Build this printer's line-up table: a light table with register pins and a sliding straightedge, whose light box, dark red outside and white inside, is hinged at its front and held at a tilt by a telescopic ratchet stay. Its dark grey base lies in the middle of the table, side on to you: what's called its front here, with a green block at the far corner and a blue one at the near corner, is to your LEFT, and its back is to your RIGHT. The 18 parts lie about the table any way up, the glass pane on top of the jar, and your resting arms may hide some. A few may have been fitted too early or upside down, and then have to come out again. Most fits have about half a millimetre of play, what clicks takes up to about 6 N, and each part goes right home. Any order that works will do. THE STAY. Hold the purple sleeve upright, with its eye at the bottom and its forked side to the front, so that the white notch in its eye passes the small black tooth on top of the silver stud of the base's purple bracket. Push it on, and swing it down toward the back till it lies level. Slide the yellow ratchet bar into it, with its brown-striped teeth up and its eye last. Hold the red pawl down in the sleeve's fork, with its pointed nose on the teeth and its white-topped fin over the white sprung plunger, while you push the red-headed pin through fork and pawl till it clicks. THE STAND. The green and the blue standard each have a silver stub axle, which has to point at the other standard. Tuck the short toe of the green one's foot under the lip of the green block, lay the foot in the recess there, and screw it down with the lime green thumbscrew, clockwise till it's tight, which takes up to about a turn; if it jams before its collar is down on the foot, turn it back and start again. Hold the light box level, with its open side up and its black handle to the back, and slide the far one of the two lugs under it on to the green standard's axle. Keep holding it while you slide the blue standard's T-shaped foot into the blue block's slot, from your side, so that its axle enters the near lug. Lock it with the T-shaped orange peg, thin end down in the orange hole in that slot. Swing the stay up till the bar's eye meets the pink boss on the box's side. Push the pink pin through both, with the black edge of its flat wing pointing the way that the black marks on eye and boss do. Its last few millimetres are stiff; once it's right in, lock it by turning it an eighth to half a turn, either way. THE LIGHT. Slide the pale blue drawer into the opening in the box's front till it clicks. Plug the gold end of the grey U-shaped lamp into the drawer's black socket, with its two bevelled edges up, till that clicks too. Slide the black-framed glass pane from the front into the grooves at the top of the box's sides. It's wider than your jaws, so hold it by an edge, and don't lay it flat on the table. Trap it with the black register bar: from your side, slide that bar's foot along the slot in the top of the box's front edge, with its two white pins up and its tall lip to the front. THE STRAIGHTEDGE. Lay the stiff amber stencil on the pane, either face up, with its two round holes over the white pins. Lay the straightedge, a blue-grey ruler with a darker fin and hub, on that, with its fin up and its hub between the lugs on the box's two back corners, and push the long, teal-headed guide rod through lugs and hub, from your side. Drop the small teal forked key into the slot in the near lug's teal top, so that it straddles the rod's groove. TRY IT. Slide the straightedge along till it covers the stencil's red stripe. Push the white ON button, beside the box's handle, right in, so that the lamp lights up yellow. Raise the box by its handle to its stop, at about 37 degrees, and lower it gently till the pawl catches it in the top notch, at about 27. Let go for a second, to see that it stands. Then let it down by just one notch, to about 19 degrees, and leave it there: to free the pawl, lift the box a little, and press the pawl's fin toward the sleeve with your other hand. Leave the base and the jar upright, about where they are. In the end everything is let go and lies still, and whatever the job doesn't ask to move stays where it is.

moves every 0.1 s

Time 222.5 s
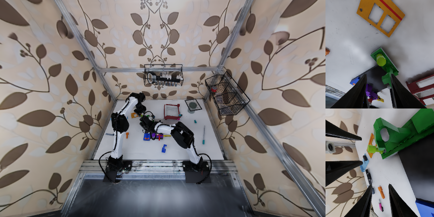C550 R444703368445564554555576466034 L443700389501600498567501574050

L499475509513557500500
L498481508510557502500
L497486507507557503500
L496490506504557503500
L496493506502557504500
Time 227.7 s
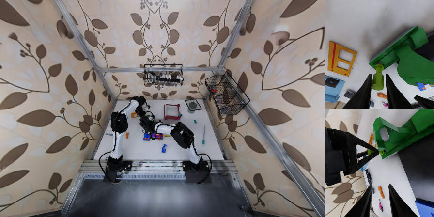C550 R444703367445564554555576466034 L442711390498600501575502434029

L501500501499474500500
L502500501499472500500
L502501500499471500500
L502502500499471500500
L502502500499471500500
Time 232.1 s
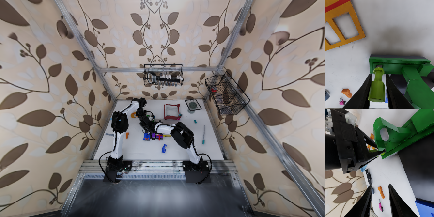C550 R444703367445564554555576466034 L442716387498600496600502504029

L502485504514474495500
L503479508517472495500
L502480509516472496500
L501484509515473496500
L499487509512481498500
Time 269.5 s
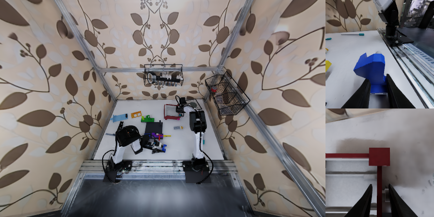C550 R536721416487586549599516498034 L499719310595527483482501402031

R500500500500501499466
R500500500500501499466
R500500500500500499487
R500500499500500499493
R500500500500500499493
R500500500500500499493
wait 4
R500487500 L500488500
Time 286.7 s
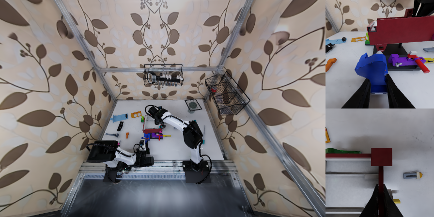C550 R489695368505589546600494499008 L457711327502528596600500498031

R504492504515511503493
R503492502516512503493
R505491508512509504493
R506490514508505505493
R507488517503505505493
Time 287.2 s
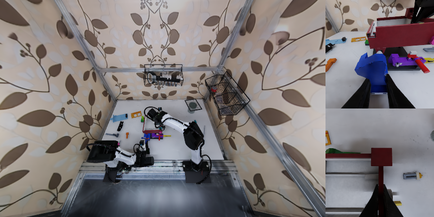C550 R489695367507586551600493498008 L457711327502528596600500498031

R507487519500504505493
R505488514502508505493
R503489509507511503493
R502491507512512503493
R502492507516512503493
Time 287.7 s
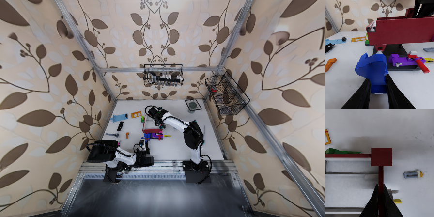C550 R489695367506588547600495497008 L457711327502528596600500498031

R504492512514508502493
R506490518511505502493
R507489520508504503493
R507488522505503503493
R506487523502504504493
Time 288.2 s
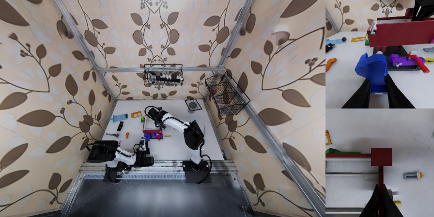C550 R490695368505587549600495499008 L457711327502528596600500498031

R506487522502505504493
R504489517507508503493
R503491513512510503493
R503491513513510503493
R504491513512510503493
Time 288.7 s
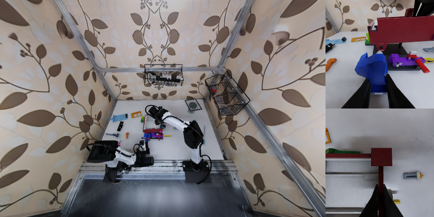C550 R490695368505589546600495499008 L457711327502528596600500498031

R504491514512509503493
R504490514512509502493
R504491514512509502493
R504490514512509502493
R504490514512509502493
R504491515511509502493
R504490515511509503493
R503491510511509503493
R502492505511508503493
R501493503514510503493
R501494502516511502493
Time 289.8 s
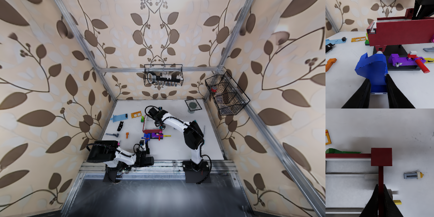C550 R489695367506587549600495498008 L457711327502528596600500498031

R503492508512508503493
R505491514507504504493
R505489517502503505493
R505488519499503505493
R503489514502507504493
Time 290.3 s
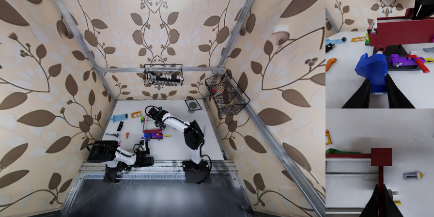C550 R490695368505588548600495499008 L457711327502528596600500498031

R501490508507510503493
R500493506512511503493
R501494505515511503493
R503493511514507503493
R505491516511504503493
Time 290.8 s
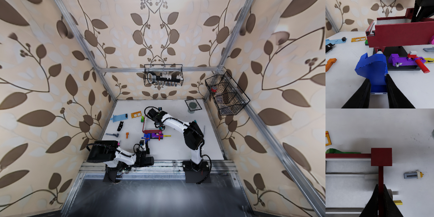C550 R489695367506586550600495497008 L457711327502528596600500498031

R505491518507503504493
R505489520504503503493
R505488521501503504493
R503489518504506503493
R502491513509508503493
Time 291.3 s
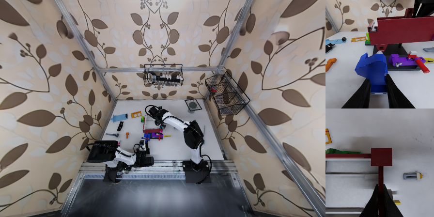C550 R490695368504588547600495500008 L457711327502528596600500498031

R502492512511509503493
R502492513510509503493
R502492513510509503493
R502492513511509503493
R502492513511509503493
R502492513510509503493
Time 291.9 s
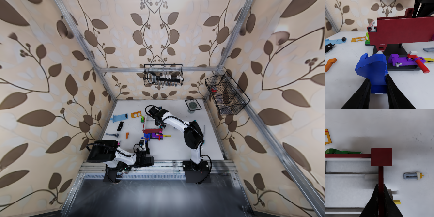C550 R489695368505588547600495499008 L457711327502528596600500498031

R503492513510509503493
R503492513511509503493
R502492513511509503493
R503492509511509503493
R503491505511509503493
R503492503514510502493
R502493502516511502493
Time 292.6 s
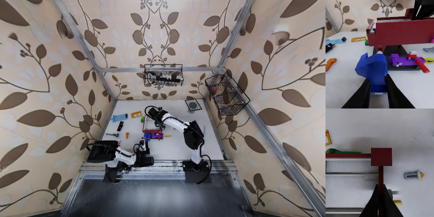C550 R489695367506587550600495497008 L457711327502528596600500498031

R504492508512508503493
R506490514508504504493
R507489516502504505493
R506488518499503505493
R504488513502507504493
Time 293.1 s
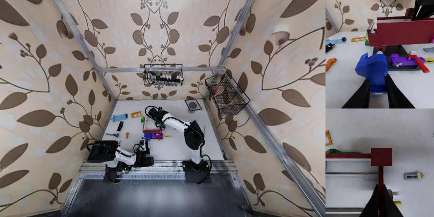C550 R489695368505587548600496498008 L457711327502528596600500498031

R502489508506511503493
R502492506512512502493
R502493506515511502493
R504492512514507502493
R506491517511504502493
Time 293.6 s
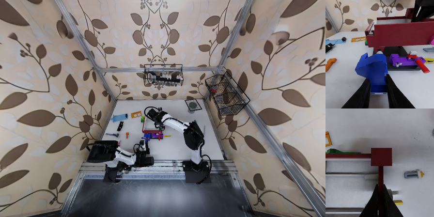C550 R489695367506586551600495496008 L457711327502528596600500498031

R507490519508503503493
R507489521504503503493
R506488522501503503493
R505488518504506503493
R504491513509509503493
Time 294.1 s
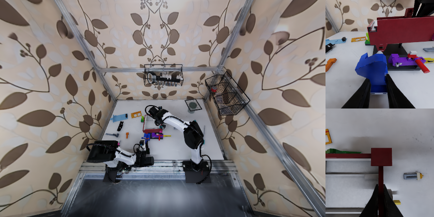C550 R489695368504588547600495500008 L457711327502528596600500498031

R503492512511510503493
R504492512511510503493
R504492513511509503493
R504491513511509502493
R504491513511509502493
R504491513511509502493
R504491513511509502493
R504491513511509502493
R504491513511509502493
R504493508511508502493
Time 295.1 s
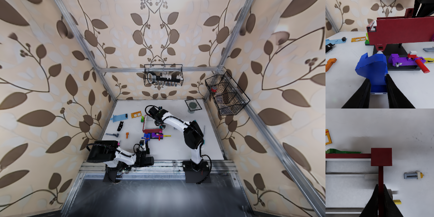C550 R489695368504588547600496498008 L457711327502528596600500498031

R504494503511508502493
R504495501513510502493
R503495500514511501493
R505494506511508502493
R507493512507504503493
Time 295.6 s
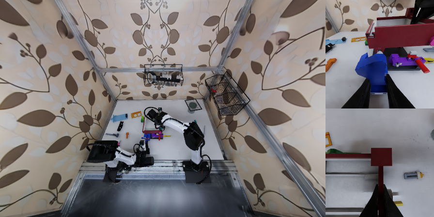C550 R489695367507585552600494496008 L457711327502528596600500498031

R508491515502503504493
R508490517498503504493
R505490512501506503493
R503491506505510502493
R503494504511511501493
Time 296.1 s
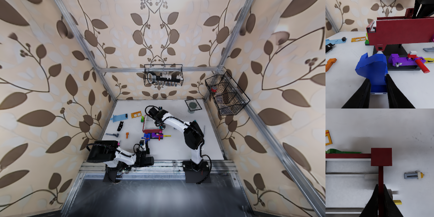C550 R489695367505588548600496497008 L457711327502528596600500498031

R503496504514511501493
R505495510513507501493
R507494514509504501493
R508493517507502501493
R508491519503502501493
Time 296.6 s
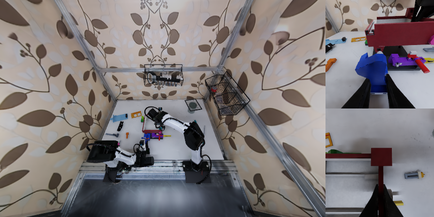C550 R489695367505586551600496496008 L457711327502528596600500498031

R508490520500502502493
R506492516503505502493
R503495506506506501493
R503494502507506500493
R503494502507506500493
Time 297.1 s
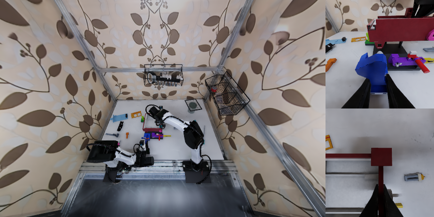C550 R490695370504587550600497496008 L457711327502528596600500498031

R503494503507505500493
R504494503507505500493
R504494503507505500493
R504494504506505500493
R504494504506504500493
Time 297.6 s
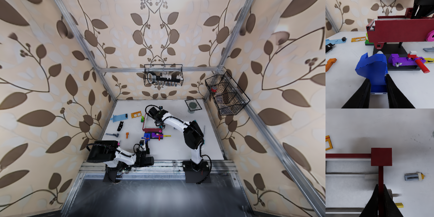C550 R489695370505586550600497494008 L457711327502528596600500498031

R504494504506504500493
R504494505506504500493
R504495503505503500493
R503496502504502500493
R503498501503501499493
R502499499502500499493
R502500498501499499493
R501501497500498499493
R501501497
R501501497
R501501497
R501501497
R501501497
R501501497
R501501497
R501501497
R501501497 L500505502501500500490
R501501497 L500509504501500499490
R501501497 L499510504
R501501497 L499511504
R501501497 L500509505501499499490
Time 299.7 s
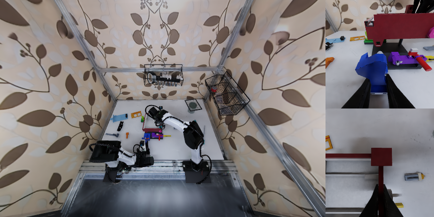C550 R489695370505586550600497494008 L457714327504527596600499496031

R501501497 L499510506502499499490
R501501497 L499509505
R501501497 L500506507
R501501497 L501503509
R501501497 L500501508
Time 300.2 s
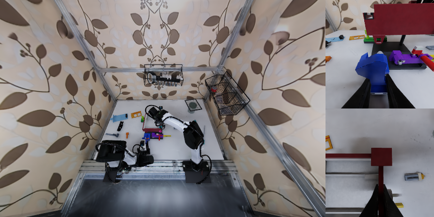C550 R489695370505586550600497494008 L457717329503526596600499497031

R501501497 L500501505
R501501497 L501501503
R501501497 L499502502
R501501497 L498503502
R501501497 L497503502
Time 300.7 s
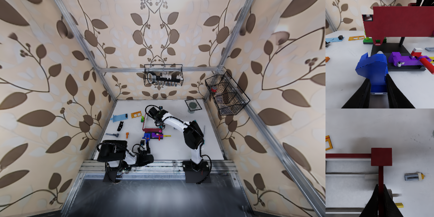C550 R489695370505586550600497494008 L458716330503525597600498497031

R501501497 L497503502
R501501497 L498502501
R501501497
R501501497
R501501497
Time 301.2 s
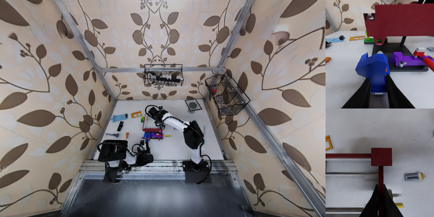C550 R489695370505586550600497494008 L457717330503525597600498498031

R501501497 L501501501
R501501497 L501501503
R501501497 L500501504
R501501497 L501500505
R501501497 L502499505500500499490
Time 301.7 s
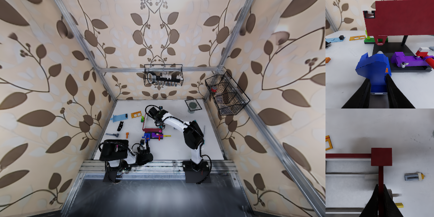C550 R489695370505586550600497494008 L456717331502526597600500498031

R501501497 L503498505
R501501497 L503498505
R501501497 L502498507500499497490
R501500497 L502498507499499496490
R501500497 L502497507499498496490
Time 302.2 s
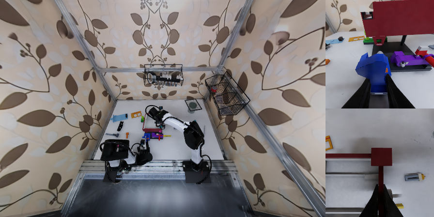C550 R490695370505586551600498495008 L457717331504526597600502496031

R501500497 L502497507499498495490
R501500497 L502497507500498495490
R501500497 L502497507500497495490
R501500497 L502497507500497495490
R501500497 L502497507500497495490
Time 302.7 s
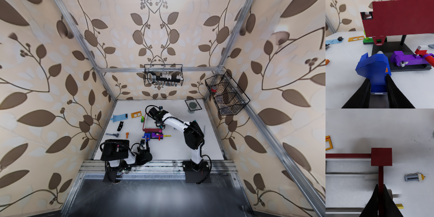C550 R490695370505586551600497495008 L457717331504526596600502495031

R501500497 L502497507500497495490
R501500497 L502497507500497495490
R501500497 L502497507500497495490
R501500497 L502497507500497495490
R501501497 L502497507500497495490
R501500497 L502497507500497495490
R501500497 L502497507500497495490
R500501497 L502497507500497495490
R501501498 L502497507500497494490
R501501498 L502497507500497494490
R501501498 L502497507500497494490
R501501498 L502497507500497495490
R501501498 L502497507500497495490
R501501498 L502497507500497495490
R501501498 L502497507500497495490
R501501498 L502497507500497495490
R501500498 L502497507500497494490
R501500498 L502497507500497494490
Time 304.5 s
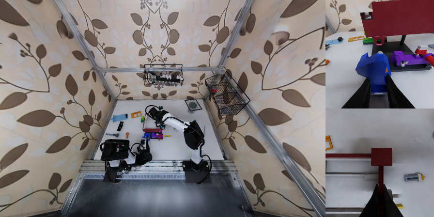C550 R490695370505586552600497495008 L457717331504526596600503495031

R501500498 L502497504500497494490
R501501498 L502497501500497495490
R501501498 L502497498500497495490
R501501498 L502496498500497496490
L501495497500498497490
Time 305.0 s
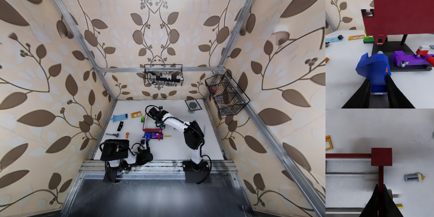C550 R490695370505586552600497495008 L457718331503527596600500497031

L500494496501498497490
L500494496
L501494497
L501493499502499498490
L502492499502499498490
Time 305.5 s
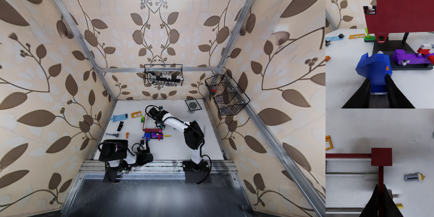C550 R490695370505586552600497496008 L456719331502528596600500498031

L503492499502499497490
L503492499502499497490
L503493499502499498490
L501495500
L500498500
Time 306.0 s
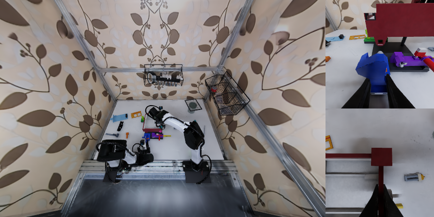C550 R490695369505586552600497496008 L457717330502527596600498498031

hold
hold
hold
hold
L500499501501501499490
hold
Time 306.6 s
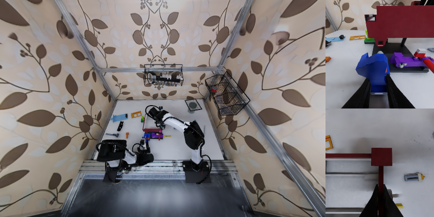C550 R490695369505586551600497496008 L457716331502526596600497498031

hold
L498501501
L498501501
L497502501
L498502501
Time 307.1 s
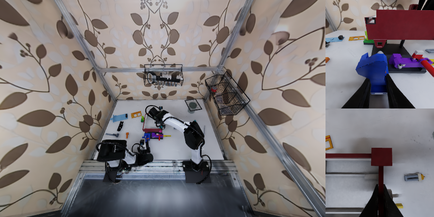C550 R490695369505586551600497496008 L457716331504525597600496497031

L498502500
L499502500
hold
hold
L499501500
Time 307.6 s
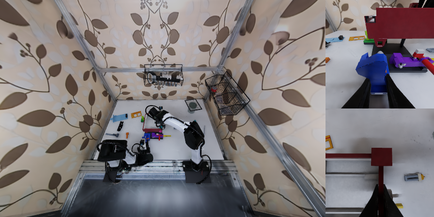C550 R490695369505586551600497496008 L457716331503525597600497497031

L499502500
L499502500
hold
hold
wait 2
L500500501
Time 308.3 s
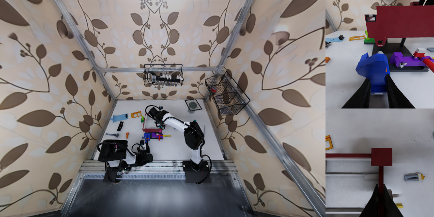C550 R490695369505586551600497496008 L457716331503525597600498497031

L500500503
L500500504
L502499504
L503499503
L504499504
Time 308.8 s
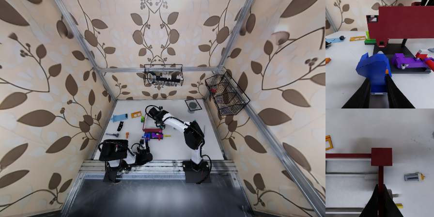C550 R490695369505586551600497496008 L456716331503525597600498498031

L504499505
L504499506
L504498506
L504498506499499497490
L504498506499499497490
